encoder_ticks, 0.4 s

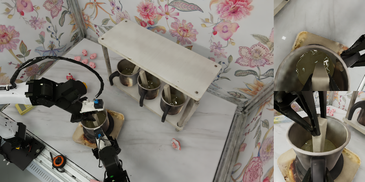R joints 52 66 13 36 -4 -1, 199 -29 130, 52 80 -30, 84 -54 0, 18. L joints -46 83 68 -45 9 11, 235 30 169, 24 -46 -86, -86 -51 3, 23. Camera 51 -301 880, 47 28 -84, 51 -86 0
2644,2802,2198,2460,2000,2034,18,1524,2989,2821,1536,2145,2171,23

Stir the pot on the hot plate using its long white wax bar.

2645,2803,2198,2460,2009,2036,0,1660,3127,2968,1436,2325,2503,0
